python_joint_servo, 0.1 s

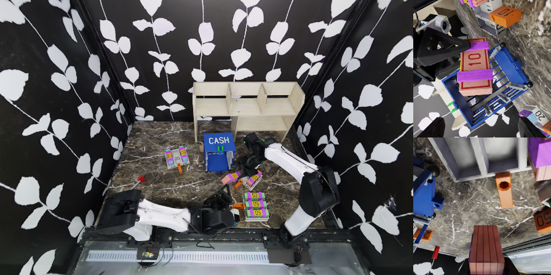R joints 25 97 75 -63 -28 85, 261 -102 119, -12 46 -88, -87 -47 -12, 31. L joints -88 83 40 3 -60 82, 164 -13 149, 88 -33 -33, -11 54 -83, 74. Camera -134 55 883, 64 0 -77, 1 -100 1
right.servo_j([0.433, 1.695, 1.312, -1.105, -0.486, 1.481])
right.gripper.move(0.031)
left.servo_j([-1.527, 1.441, 0.699, 0.045, -1.050, 1.436])
left.gripper.move(0.074)

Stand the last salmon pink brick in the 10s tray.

right.servo_j([0.370, 1.766, 1.422, -1.170, -0.350, 1.278])
right.gripper.move(0.016)
left.servo_j([-1.526, 1.446, 0.711, -0.001, -1.086, 1.396])
